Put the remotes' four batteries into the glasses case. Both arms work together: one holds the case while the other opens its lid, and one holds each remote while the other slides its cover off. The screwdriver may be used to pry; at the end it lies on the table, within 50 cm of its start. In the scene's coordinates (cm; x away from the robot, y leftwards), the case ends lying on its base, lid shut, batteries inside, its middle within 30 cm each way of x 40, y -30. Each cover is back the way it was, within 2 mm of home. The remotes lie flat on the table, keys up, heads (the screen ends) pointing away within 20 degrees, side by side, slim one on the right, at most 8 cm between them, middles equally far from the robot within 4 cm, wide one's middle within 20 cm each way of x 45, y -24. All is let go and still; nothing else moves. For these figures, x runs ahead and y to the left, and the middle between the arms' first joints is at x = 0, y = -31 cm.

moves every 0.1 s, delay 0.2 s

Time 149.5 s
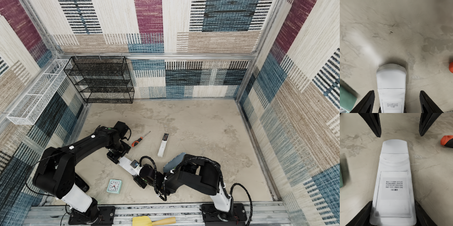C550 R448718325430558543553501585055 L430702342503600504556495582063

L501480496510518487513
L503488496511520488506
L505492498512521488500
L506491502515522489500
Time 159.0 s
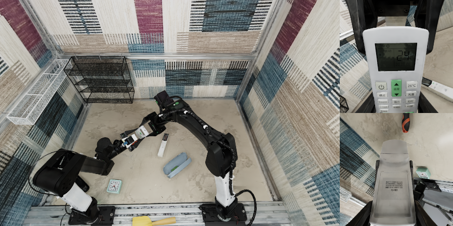C550 R460662355424564490555555437055 L456676361576501565554554436054

L500499500500500500489
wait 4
R500501500501500500523
R500500500501500500523
R500501500500500500517
hold
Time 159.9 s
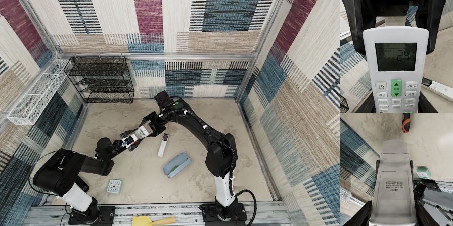C550 R460662355424564491554556437075 L456677362576501565554555436054

R501502499 L500498500
L500497500
L500497500
R501502499 L500497500
R513493500 L500497500
R526485501 L500497500
R532479500 L500498500
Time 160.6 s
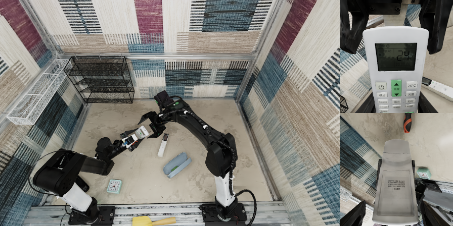C550 R460662355424564491554556438076 L456677362576501565554554435054

R538475493500498500500
R540473483501496501500
R543474475501495502500
R544481470500495502500 L496503502496498499490
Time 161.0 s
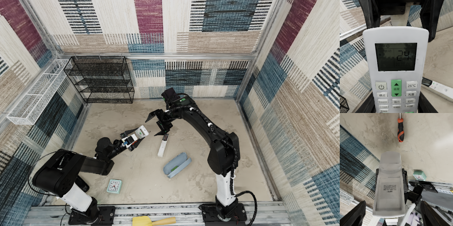C550 R471661359426567492555553436076 L456676362576501565554555436054

R544492468498495501500 L493505505491496499490
R541498468497494501500 L490507507487494499490
R529498473497495502500 L491507506488495499490
R529498473498496503500 L490510507486494499490
